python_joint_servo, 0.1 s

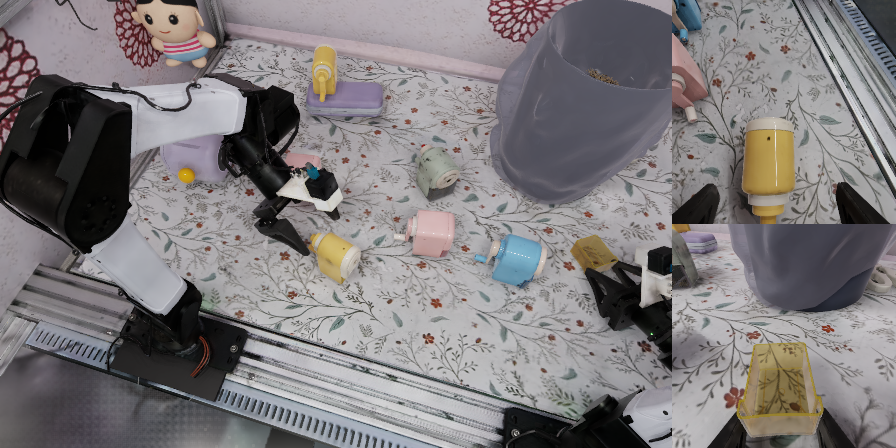R joints -38 108 17 45 -64 -42, 297 -345 20, 79 52 -32, 55 -83 -1, 47. L joints -14 90 56 -65 47 98, 192 133 112, -27 -68 -68, -94 33 4, 75. Camera -134 -5 695, 50 16 -85, 28 -96 -2
right.servo_j([-0.659, 1.885, 0.291, 0.778, -1.120, -0.741])
right.gripper.move(0.047)
left.servo_j([-0.238, 1.574, 0.981, -1.132, 0.817, 1.706])
left.gripper.move(0.075)

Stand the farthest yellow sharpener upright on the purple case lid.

right.gripper.move(0.033)
left.servo_j([-0.330, 1.604, 0.853, -0.842, 0.820, 1.561])
